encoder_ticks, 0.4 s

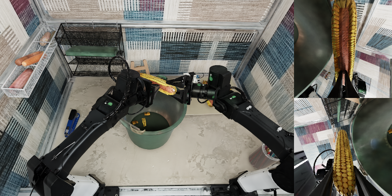R joints 28 80 72 -6 -43 90, 323 -11 352, 31 94 -18, -25 -10 -96, 47. L joints -36 74 77 -24 8 -99, 327 42 354, 66 -66 -37, 41 -9 91, 5. Camera -147 94 885, 62 -2 -79, -2 -100 1
2365,2963,2873,1976,1554,3077,47,1643,2893,2925,1776,2145,916,5

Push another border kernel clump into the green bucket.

2367,2964,2872,1977,1546,3076,3,1641,2906,2927,1785,2144,915,13
